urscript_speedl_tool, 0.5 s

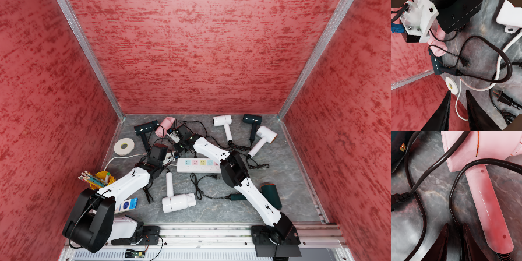R -116 862 570, -45 79 43, 61 -8 79, 26. L -207 762 437, -22 66 71, 17 75 -64, 29. Camera 877, 0 78 62, 100 0 0

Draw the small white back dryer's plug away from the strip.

speedl(in_tool([0.007, 0.015, -0.091, -0.01, -0.02, 0.09]), a=5) # right
rq_move(184) # right
speedl(in_tool([0.113, 0.060, -0.035, 0.01, 0.26, 0.23]), a=5) # left
rq_move(176) # left
